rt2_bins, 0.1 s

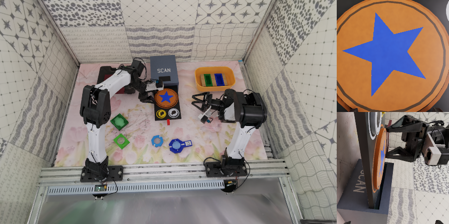R 346 -174 116, 31 95 -6, -10 9 99, 71. L 389 45 98, -6 -61 -79, -100 9 0, 68. Camera -187 -10 941, 49 -2 -87, -4 -100 0

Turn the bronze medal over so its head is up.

0 128 128 128 128 128 128 54 128 128 127 128 128 128 59
